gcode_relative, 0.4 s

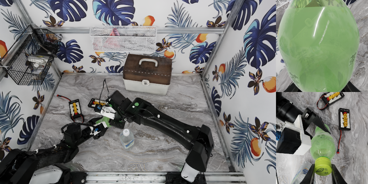R 237 60 222, 29 47 -83, 95 -23 20, 30. L 271 124 116, 69 -69 -24, -68 -49 -54, 57. Camera -122 -60 885, 62 0 -78, 0 -100 0

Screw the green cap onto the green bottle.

T1 G91 G1 X-0.4 Y0.5 Z-0.3 A5.0 B12.9 C-20.3 S26.6
T2 G91 G1 X0.0 Y0.0 Z0.0 A0.0 B0.0 C0.0 S17.3
